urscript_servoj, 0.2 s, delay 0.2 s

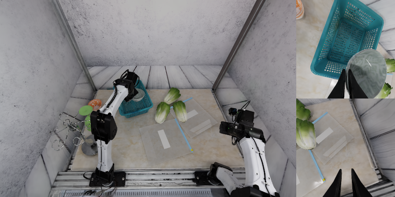R joints -21 53 52 -55 -4 -5, 231 -383 195, 55 -14 -82, -26 -97 0, 24. L joints -18 117 116 -65 -11 -56, 475 196 203, 45 8 -89, 61 -76 24, 6. Camera -134 73 878, 66 -1 -75, -1 -100 0
servoj([-0.3584, 0.9256, 0.9014, -0.9638, -0.0722, -0.0896]) # right
rq_move(192) # right
servoj([-0.3059, 2.0391, 2.0315, -1.1292, -0.1964, -0.9688]) # left
rq_move(240) # left

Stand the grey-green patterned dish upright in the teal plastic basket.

servoj([-0.2375, 2.2001, 2.2448, -1.1194, -0.2351, -1.0283]) # left
rq_move(255) # left
